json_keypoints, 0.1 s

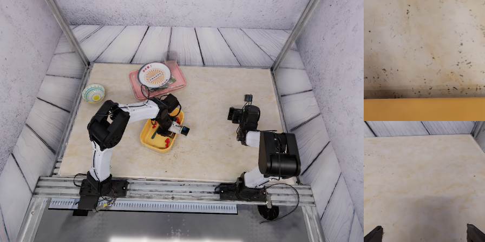R 389 -326 87, 86 -9 -50, -9 -100 2, 86. L 270 15 17, -11 -31 -94, -92 38 -1, 17. Camera -165 -37 951, 48 1 -87, 3 -100 1
{"right": {"points": [285.0, -315.5, 146.1, 393.6, -273.2, 85.8, 383.8, -379.1, 87.7]}, "left": {"points": [284.2, 52.4, 130.2, 253.3, 22.5, 16.7, 287.7, 8.3, 17.2]}}

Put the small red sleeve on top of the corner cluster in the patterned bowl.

{"right": {"points": [285.1, -315.5, 146.3, 393.7, -273.1, 86.1, 384.0, -379.1, 88.0]}, "left": {"points": [282.8, 52.7, 130.0, 252.6, 21.8, 16.9, 282.8, 9.4, 16.9]}}
